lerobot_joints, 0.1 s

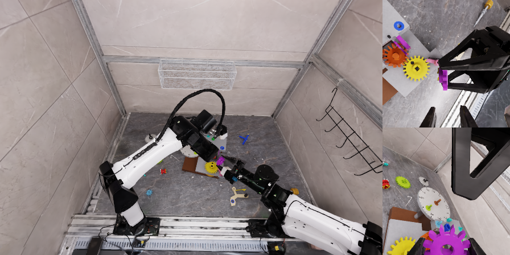R joints 45 47 18 23 -6 -46, 219 -66 232, 64 76 -11, 59 -39 71, 46. L joints -49 95 104 -72 19 -3, 210 -20 288, 4 -55 -84, -78 -54 31, 26. Camera -119 83 849, 65 -1 -76, 1 -100 3
{"right_j1.pos": 45.1, "right_j2.pos": 47.0, "right_j3.pos": 17.5, "right_j4.pos": 23.3, "right_j5.pos": -5.6, "right_j6.pos": -46.4, "right_grip.pos": 50, "left_j1.pos": -48.6, "left_j2.pos": 94.8, "left_j3.pos": 104.1, "left_j4.pos": -71.9, "left_j5.pos": 19.1, "left_j6.pos": -3.2, "left_grip.pos": 28}

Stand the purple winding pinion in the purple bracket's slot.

{"right_j1.pos": 45.0, "right_j2.pos": 46.8, "right_j3.pos": 17.5, "right_j4.pos": 23.9, "right_j5.pos": -5.7, "right_j6.pos": -46.1, "right_grip.pos": 37, "left_j1.pos": -48.6, "left_j2.pos": 94.8, "left_j3.pos": 104.1, "left_j4.pos": -71.9, "left_j5.pos": 19.1, "left_j6.pos": -3.2, "left_grip.pos": 28}
